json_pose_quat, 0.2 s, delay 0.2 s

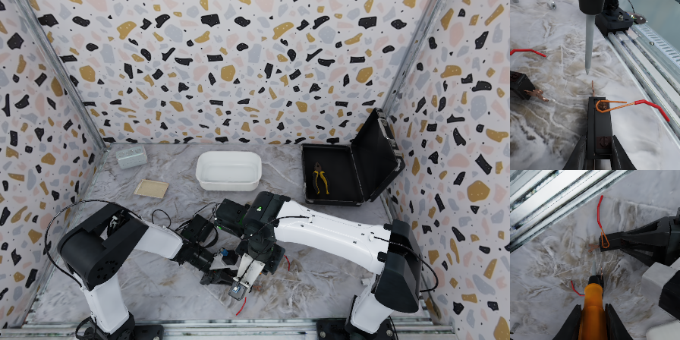R 133 -49 165, 0 -1 -100, 52 85 -1, 21. L 145 13 31, -36 -80 -48, -93 35 11, 23. Camera -145 -12 855, 66 -4 -75, -3 -100 3
{"right": {"position": [0.133, -0.049, 0.165], "rotation": [0.001, -0.271, -0.963, 0.005], "gripper": 0.021}, "left": {"position": [0.145, 0.013, 0.031], "rotation": [0.445, 0.513, -0.689, 0.252], "gripper": 0.023}}

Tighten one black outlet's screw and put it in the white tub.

{"right": {"position": [0.140, -0.037, 0.156], "rotation": [-0.002, -0.274, -0.962, 0.000], "gripper": 0.000}, "left": {"position": [0.151, 0.002, 0.034], "rotation": [0.428, 0.500, -0.692, 0.295], "gripper": 0.000}}
